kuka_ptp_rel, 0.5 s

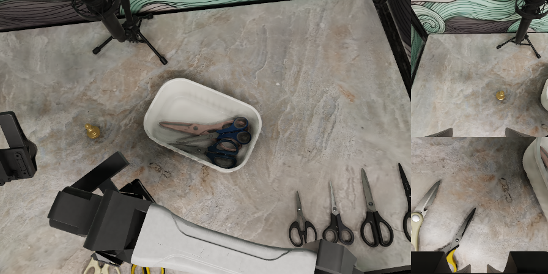R joints 65 132 126 -77 13 35, 196 90 94, 26 2 -96, 48 -87 12, 22. L joints -1 72 70 -40 -1 0, 336 302 215, 74 1 -67, 0 -100 -1, 74. Camera 139 6 735, 33 -5 -94, -14 -99 0

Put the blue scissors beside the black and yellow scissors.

R: PTP_REL {A1 -9.28, A2 -2.10, A3 -1.33, A4 1.22, A5 -5.95, A6 -27.46}
R: GRIP(22.3)
